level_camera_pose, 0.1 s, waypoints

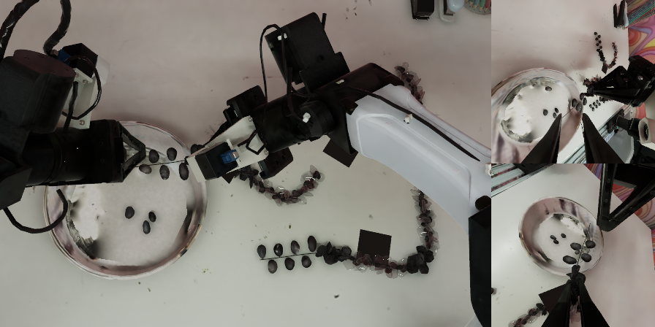R 9 754 294, -73 68 -9, -46 -39 80, 10. L -87 715 277, 55 76 34, 83 -55 -12, 27. Camera 853, 7 94 35, 100 -7 0
R502688324427568491454461580010 L478679319555576534583445488027

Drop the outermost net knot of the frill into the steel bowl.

R502689324427568492455461581000 L482682320557579522581450471028
